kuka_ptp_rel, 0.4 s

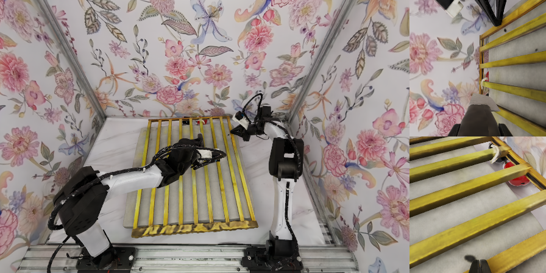R joints -3 141 116 -37 -56 -58, 557 -200 98, 31 81 -49, 93 -36 0, 0. L joints -47 99 62 16 -21 70, 389 -31 205, 86 -40 -33, -38 -5 -92, 33. Camera -126 -41 842, 66 -1 -75, 0 -100 1

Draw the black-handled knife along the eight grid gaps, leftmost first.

L: PTP_REL {A1 1.83, A2 2.58, A3 1.77, A4 0.12, A5 0.66, A6 0.44}
L: GRIP(0.0)
